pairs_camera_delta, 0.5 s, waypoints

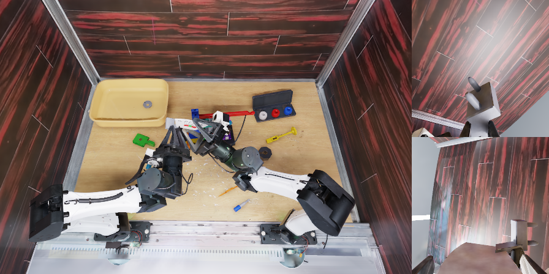R -43 -30 730, -78 -60 -18, -45 34 83, 77. L -96 -19 744, -1 -92 38, -58 -31 -76, 16. Camera 981, -1 -49 -87

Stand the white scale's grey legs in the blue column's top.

R: position x=-1 y=+0 z=+3 rotation rx=-0.4 ry=+0.5 rz=-0.2 grip=-5 | L: position x=+0 y=+0 z=+0 rotation rx=+0.0 ry=+0.2 rz=+0.1 grip=-16
